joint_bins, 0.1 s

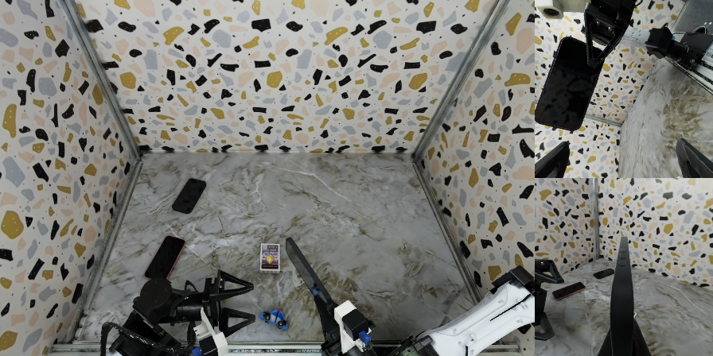R joints 117 55 35 3 88 13, 59 -55 291, 88 47 0, 47 -88 7, 10. L joints -32 12 10 1 54 67, 75 94 228, 6 -100 -1, -37 -2 -93, 92. Camera -138 62 889, 65 -1 -76, 0 -100 1

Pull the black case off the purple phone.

128 128 128 128 128 128 0 125 129 129 129 123 113 255
